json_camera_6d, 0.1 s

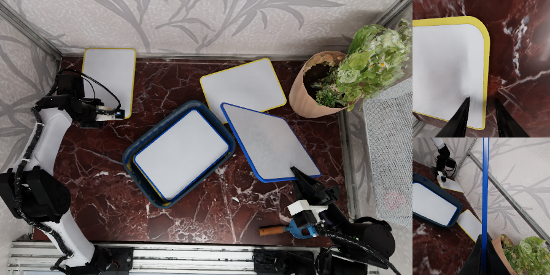R 209 84 531, -56 -79 26, 57 -59 -57, 5. L -395 -80 843, 0 2 100, -2 100 -2, 38. Camera 828, 0 -20 -98
{"right": {"position": [0.209, 0.084, 0.531], "rotation": [-0.600, 0.171, -0.781, 0.572, -0.590, -0.569], "gripper": 0.005}, "left": {"position": [-0.395, -0.080, 0.843], "rotation": [1.000, 0.016, -0.005, -0.016, 1.000, -0.023], "gripper": 0.038}}

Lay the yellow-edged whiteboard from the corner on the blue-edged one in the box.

{"right": {"position": [0.209, 0.084, 0.532], "rotation": [-0.600, 0.171, -0.782, 0.573, -0.591, -0.569], "gripper": 0.000}, "left": {"position": [-0.393, -0.079, 0.863], "rotation": [1.000, 0.016, -0.005, -0.016, 0.999, -0.032], "gripper": 0.039}}
